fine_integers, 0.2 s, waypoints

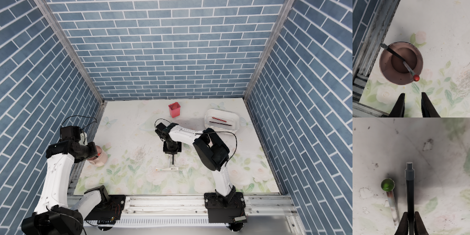R 259 -47 28, 0 -1 -100, -4 -100 1, 7. L 209 372 163, 38 12 -92, 39 -92 4, 25. Camera -138 -86 882, 62 1 -79, -2 -100 -3
25869,-4698,2823,31358,-647,51,746,20871,37188,16346,-29736,-6174,-6229,2505

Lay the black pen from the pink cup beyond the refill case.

25582,-4556,1932,31213,-371,-224,124,19872,37913,16739,-29488,-5795,-6560,2568
